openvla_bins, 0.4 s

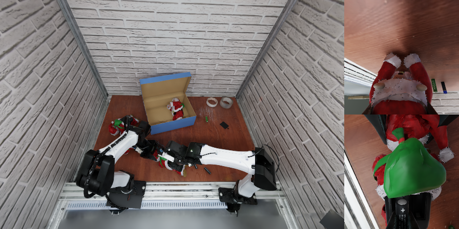R 5 262 770, -34 42 84, 34 -78 52, 13. L -90 242 813, 51 65 57, 31 -75 58, 48. Camera 886, 4 -61 -79

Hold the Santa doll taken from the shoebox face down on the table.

128 128 128 128 128 128 25 128 128 128 128 128 128 117
